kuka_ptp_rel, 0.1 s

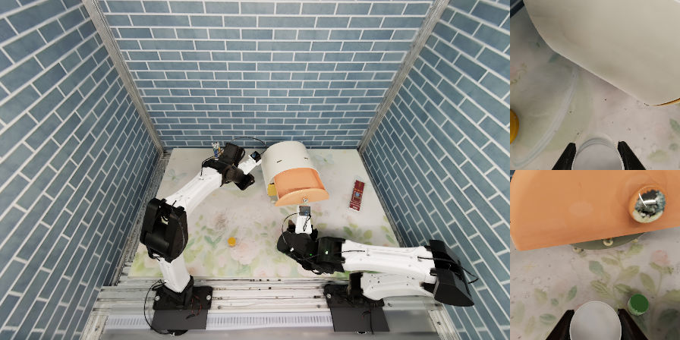R joints 72 68 42 -31 54 56, 211 -101 165, 86 4 -51, 1 -100 -6, 33. L joints -24 103 86 -37 15 21, 408 70 175, 41 -46 -79, -77 -64 -3, 32. Camera -128 59 881, 64 -2 -77, -1 -100 1

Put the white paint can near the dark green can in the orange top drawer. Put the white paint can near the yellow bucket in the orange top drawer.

R: PTP_REL {A1 -3.59, A2 -2.57, A3 3.82, A4 -2.88, A5 -3.95, A6 -6.01}
R: GRIP(18.0)
L: PTP_REL {A1 -1.89, A2 1.23, A3 5.48, A4 -4.52, A5 0.18, A6 0.70}
L: GRIP(22.0)
